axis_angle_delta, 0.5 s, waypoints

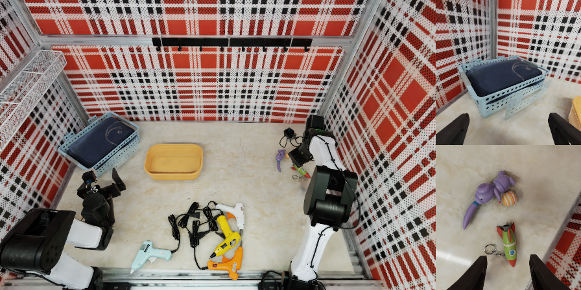R 471 -413 96, 36 -7 -93, 47 -85 24, 47. L 356 349 141, 93 36 -5, 36 -93 7, 87. Camera -116 -71 894, 64 -1 -77, 0 -100 1

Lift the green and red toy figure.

right position: -0.8 -1.4 -1.0; rotation: -0.24 0.91 0.35 15.8; gripper: 4.6
